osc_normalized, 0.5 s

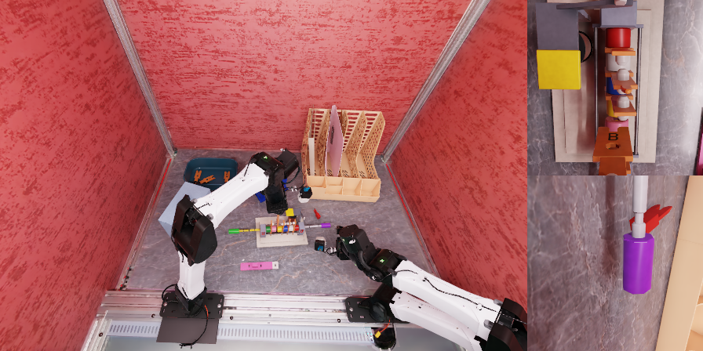R 229 -203 91, 74 7 -67, 67 5 74, 47. L 270 24 190, 2 -24 -97, -99 -10 1, 15. Camera -135 86 872, 63 0 -77, 2 -100 2

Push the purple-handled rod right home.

[0.058, 0.010, -0.076, 0.000, -0.001, 0.009, -0.03, 0.002, 0.000, 0.002, 0.000, 0.000, 0.000, 1.00]
